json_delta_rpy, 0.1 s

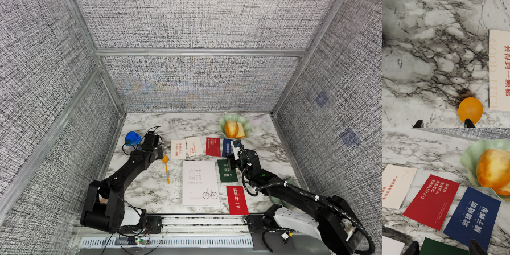R 310 -151 144, 85 27 -46, 31 -95 2, 46. L 341 262 104, 59 5 -81, 12 -99 3, 35. Camera -128 68 889, 64 -1 -77, -1 -100 0

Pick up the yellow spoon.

{"right": {"position": {"x": -5.1, "y": 13.3, "z": 2.9}, "rotation": {"roll": -0.2, "pitch": 0.1, "yaw": 1.6}, "grip": 0.48}, "left": {"position": {"x": -2.1, "y": -4.3, "z": -1.9}, "rotation": {"roll": -0.4, "pitch": 2.9, "yaw": 0.3}}}
